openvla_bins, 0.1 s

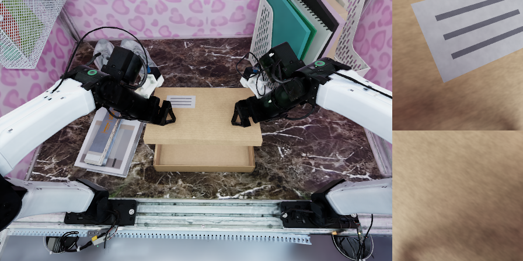R 145 -34 657, -37 30 88, 88 -20 44, 89. L -106 -39 673, 45 24 86, 86 14 -49, 89. Camera 713, -4 -49 -87

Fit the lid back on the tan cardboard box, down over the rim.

128 133 128 128 127 127 255 128 133 129 128 129 129 255
